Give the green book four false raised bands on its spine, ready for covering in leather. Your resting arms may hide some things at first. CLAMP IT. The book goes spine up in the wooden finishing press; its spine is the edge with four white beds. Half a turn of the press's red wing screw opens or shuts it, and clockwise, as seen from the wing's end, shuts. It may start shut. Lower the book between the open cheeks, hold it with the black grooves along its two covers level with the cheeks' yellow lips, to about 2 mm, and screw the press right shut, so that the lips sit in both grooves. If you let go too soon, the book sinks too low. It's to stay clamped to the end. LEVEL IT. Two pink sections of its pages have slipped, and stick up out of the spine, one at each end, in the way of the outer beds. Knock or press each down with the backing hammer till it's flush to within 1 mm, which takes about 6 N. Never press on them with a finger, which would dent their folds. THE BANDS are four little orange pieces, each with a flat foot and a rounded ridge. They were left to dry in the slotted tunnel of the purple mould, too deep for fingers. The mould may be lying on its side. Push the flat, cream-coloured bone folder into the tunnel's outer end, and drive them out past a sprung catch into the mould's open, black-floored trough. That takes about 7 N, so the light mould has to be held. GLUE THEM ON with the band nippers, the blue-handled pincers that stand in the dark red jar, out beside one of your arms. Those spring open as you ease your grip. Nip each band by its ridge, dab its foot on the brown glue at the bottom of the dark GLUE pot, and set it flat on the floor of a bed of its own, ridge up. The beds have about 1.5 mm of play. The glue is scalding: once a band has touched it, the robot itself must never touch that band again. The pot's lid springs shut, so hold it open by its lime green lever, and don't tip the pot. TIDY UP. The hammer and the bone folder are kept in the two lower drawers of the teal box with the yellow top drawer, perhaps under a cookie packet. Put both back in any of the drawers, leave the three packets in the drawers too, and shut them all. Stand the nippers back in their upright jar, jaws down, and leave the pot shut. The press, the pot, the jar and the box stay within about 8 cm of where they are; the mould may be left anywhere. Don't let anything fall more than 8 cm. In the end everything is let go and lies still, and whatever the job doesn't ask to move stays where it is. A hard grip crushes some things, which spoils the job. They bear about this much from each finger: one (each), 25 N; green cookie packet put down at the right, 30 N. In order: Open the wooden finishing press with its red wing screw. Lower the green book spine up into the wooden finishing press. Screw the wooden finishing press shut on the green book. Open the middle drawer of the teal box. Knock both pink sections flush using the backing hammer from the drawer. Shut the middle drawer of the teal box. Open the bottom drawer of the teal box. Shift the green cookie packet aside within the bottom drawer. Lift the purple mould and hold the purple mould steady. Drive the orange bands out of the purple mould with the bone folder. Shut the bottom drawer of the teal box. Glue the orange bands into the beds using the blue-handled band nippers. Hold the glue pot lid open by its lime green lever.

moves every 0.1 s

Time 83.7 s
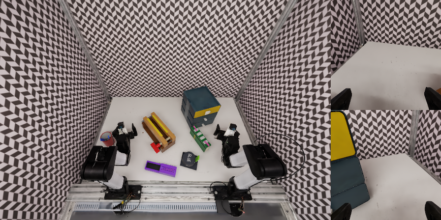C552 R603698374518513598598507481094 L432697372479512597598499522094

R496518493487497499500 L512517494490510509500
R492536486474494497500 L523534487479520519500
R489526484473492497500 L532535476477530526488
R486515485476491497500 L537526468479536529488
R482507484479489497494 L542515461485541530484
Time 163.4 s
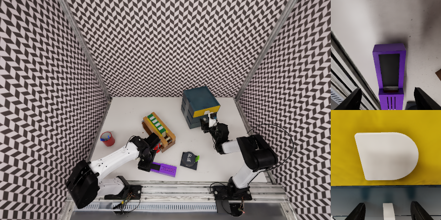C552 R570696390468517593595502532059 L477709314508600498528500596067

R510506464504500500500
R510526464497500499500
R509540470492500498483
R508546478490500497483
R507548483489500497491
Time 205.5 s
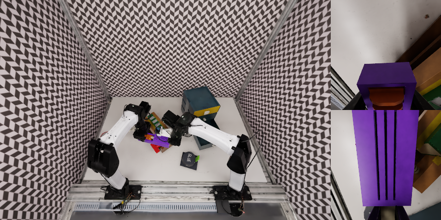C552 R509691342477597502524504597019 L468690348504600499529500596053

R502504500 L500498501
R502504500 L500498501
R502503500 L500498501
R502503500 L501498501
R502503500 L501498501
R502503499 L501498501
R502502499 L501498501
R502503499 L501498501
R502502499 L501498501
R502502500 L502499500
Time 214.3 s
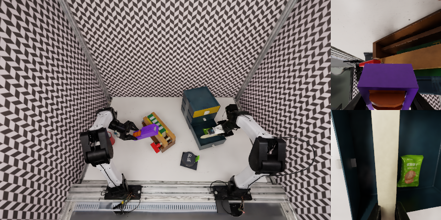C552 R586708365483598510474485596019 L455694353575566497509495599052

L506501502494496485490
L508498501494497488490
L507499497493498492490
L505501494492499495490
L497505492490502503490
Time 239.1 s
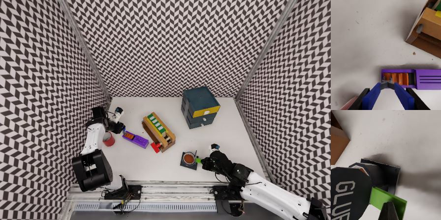C552 R557716322454575549585553498000 L428690369528579554589499455045

L499506505
L499504504
L500501503
L500500503
L500501503
L499501503
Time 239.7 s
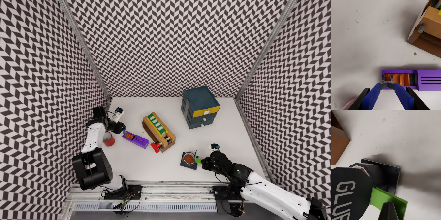C552 R557716322454574549585553498000 L428691370528579554589499455045

L500501502
L500501501500500500479
L501501500499500499479
L500502500499500499488
L500502500499500500493
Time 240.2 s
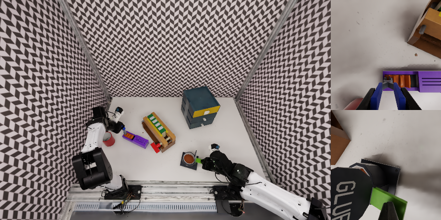C552 R557716322454574549585553498000 L428691370528579555589500455031

L501502499499500500493
L501502500499500500493
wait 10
L500496497501500500490
L501492496502500501490
L503480490504499502490
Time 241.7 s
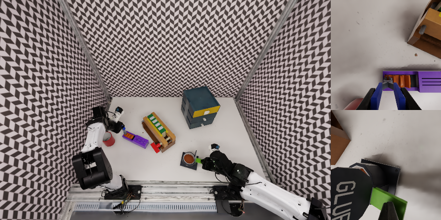C552 R557716322454574549585553498000 L428691370528579555589499455031

L505468483506498502490
L519455471502497501490
L532447461498496500490
L546442460496495499490
L549439461496493499504
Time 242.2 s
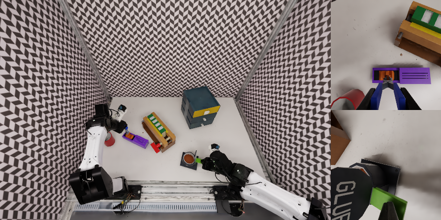C552 R557716322454574549585553498000 L439675362526579556589503455031

L556443465500495498500
L560450468502497497490
L568465468503501496490
L571475468503503495490
L573482467503505494490
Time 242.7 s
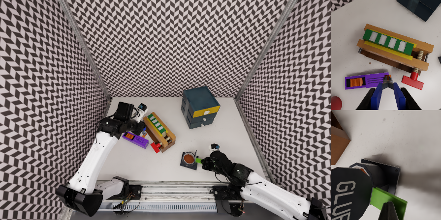C552 R557716322454574549585553498000 L472661350534578553583502444031

L574483469504506494490
L577478473506505491504
L581474480508505488500
L582476486508501484490
L583479488508498480490
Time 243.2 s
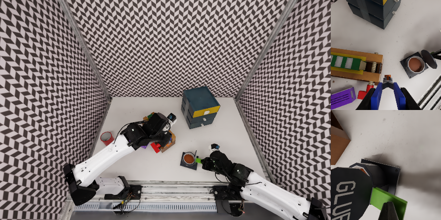C552 R557716322454574549585553498000 L507661336548575546570498429031

L575498483506496482490
L569513479504496484490
L551531478501497492504
L539540480499498498500
L524531493500497500490
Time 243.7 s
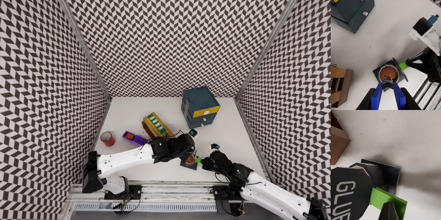C552 R557716322454574549585553498000 L531676323553574542567495426031

L514520502500496500490
L506504507502496498490
L502495507502496496490
L500491506502497496490
L499491505502497496490
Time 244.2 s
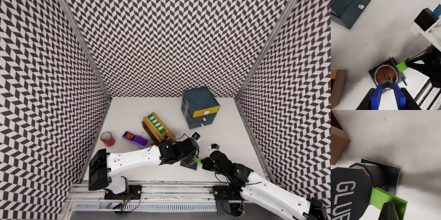C552 R557716322454574549585553498000 L534681323551575542568495427031

L499491505502497497490
L499491505502498497490
L499492504502498497490
L499493503502499497490
L498494502
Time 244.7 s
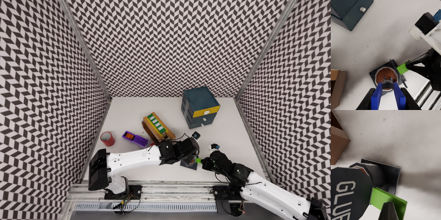C552 R557716322454574549585553498000 L534680324551574544569495428031

L498495501
L498495500
L499497500
hold
hold
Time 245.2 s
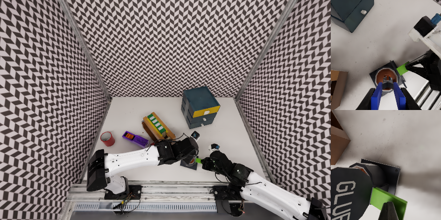C552 R557716322454574549585553498000 L534678324552572545569495428031

hold
L501506501500500502490
L503511504500500504490
L505520504499500506490
L507528505498500507490
L506525505499500507490
L506523504499500506490
L505521504499500506490
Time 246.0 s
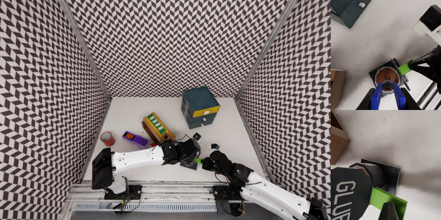C552 R557716322454574549585553498000 L535684325549576544569497428031

L505521504499500506490
L504522504499500506490
L504518504499500505490
L504516504499500504490
L503514503499500504490
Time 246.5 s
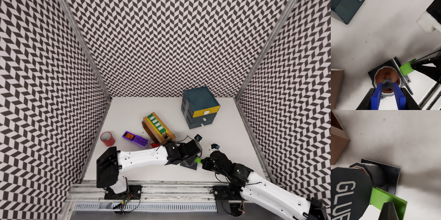C552 R557716322454574549585553498000 L536689325546578543569499428031

L503514503499500504490
L502515503499500504490
L502516503499500504490
L502514503499500504490
L501513503499500504490
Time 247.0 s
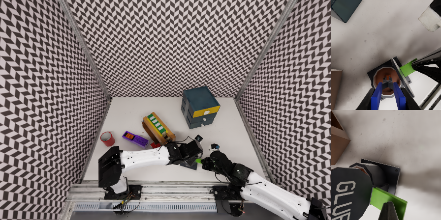C552 R557716322454574549585553498000 L537691325545579542569500428031

L501512503499500504490
L500510503499500504490
L500510503500500503504
L500509502500500503500
L499509501499500503490
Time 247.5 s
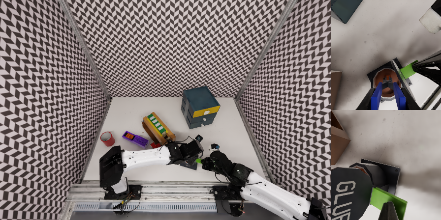C552 R557716322454574549585553498000 L538692326545579543569500428031

L498508500499500504490
L497508499499501504490
L495508498499501504490
L494508498499500504490
L494508498499500504490
L492500497499500502490
L490491496500500499504
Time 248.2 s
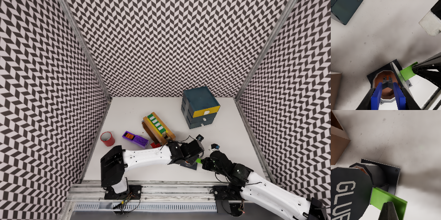C552 R557716322454574549585553498000 L539692326545578543569500428031

L487479495501501497500
L483467493501501494490
L478459490500505495490
L477454488499509495490
L467459498494514501490
